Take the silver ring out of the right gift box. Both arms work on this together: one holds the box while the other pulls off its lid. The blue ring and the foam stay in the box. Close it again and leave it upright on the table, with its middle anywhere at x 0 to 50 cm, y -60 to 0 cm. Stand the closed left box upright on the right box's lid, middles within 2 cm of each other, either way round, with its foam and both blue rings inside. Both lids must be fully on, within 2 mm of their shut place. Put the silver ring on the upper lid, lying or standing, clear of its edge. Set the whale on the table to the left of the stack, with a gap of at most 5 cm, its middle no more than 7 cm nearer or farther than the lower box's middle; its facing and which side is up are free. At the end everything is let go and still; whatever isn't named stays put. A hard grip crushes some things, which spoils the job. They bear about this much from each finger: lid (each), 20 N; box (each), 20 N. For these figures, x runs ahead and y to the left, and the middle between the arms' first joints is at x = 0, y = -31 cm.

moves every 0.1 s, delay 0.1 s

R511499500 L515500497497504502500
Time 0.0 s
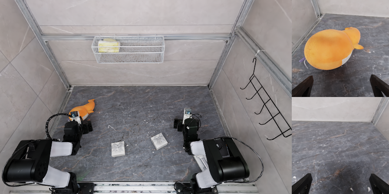C549 R557696373509540591600494492095 L399701368480543588598505520095

R521497500 L530499494493508503500
R521497500 L529499493493508503500
R521495499 L530497493492508504500
R521494499500497500500 L531498493490508505500
R527493499500497499500 L539498492489510506500
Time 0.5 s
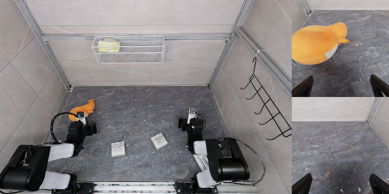C549 R567695373512540591599495489095 L411701366489550586599509507095

R525494500500496499500 L540497491489511507500
R520494501500495499500 L538499489488510507500
R517492502501495500500 L536500489488510507500
R509492504501495500500 L537499489488510507500
R502492504501495499500 L537498488488509507500
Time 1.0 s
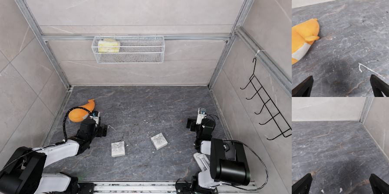C549 R578695372513541590599495488095 L429700364502561580598515486095

R496494504501496499500 L537498488488509507500
R497495503501497499500 L537501488487509507500
R499495503 L536504487486509508500
R499494503 L536504487486509508500
R499495502 L536503486487509508500
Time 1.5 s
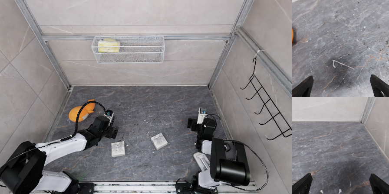C549 R577694372510541591600495492095 L448699361511571569593518467095

R500496501 L537502486487510508500
R501497500 L536502486487510508500
R501498500 L537502486487510508500
L538502485487511507500
L538503484486511507500
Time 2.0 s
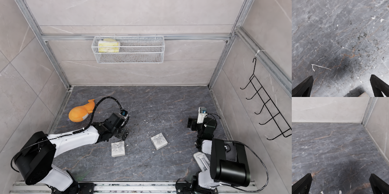C549 R577693373509540591600494492095 L465698358515581557584520450095

L539503483486512507500
L539503483486512507500
L538503482486512507500
L537503481486513508500
L537503481485514509500
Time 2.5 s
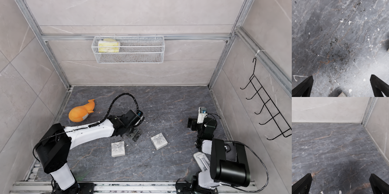C549 R577693373509540591600494492095 L482698356518588545576516437095

L537503480485514509500
L536503480485514509500
L535504478485515510500
L534504478485515510500
L531505477485515510500
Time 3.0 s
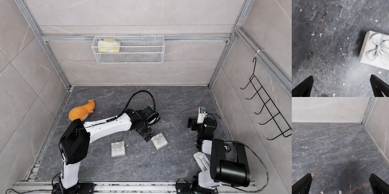C549 R577693373509540591600494492095 L504697354520594528562510422095

L525505477486513510500
L519506478487512510500
L513506480488510510500
L506506482490508509500
L502508483491507508500
